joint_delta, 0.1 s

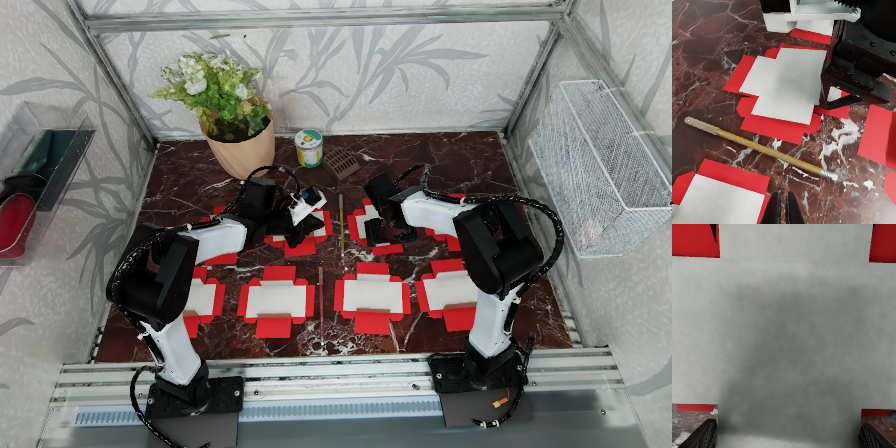R joints 25 107 65 -34 7 23, 349 -159 30, 27 -1 -96, 4 -100 2, 79. L joints -25 105 57 6 37 30, 362 18 101, 26 -80 -54, -95 -31 1, 2. Camera -154 3 903, 54 -3 -84, -8 -100 -2

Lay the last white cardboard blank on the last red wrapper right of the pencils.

R487541546464473493496 L500500500500500500501
